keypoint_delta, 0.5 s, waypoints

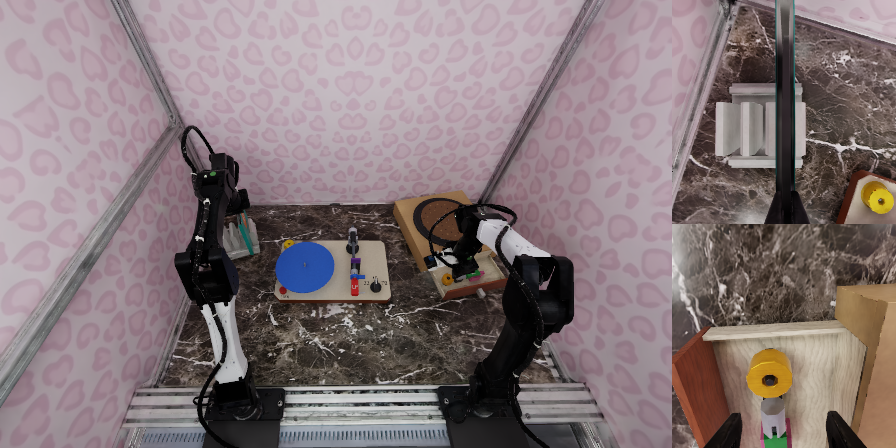R 371 799 480, -3 100 5, -18 -5 98, 51. L -336 679 638, -14 89 43, 95 0 31, 4. Camera 888, -1 76 65, 100 1 0

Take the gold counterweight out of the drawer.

R499512497509497482504505490 L500500500496500499504500501
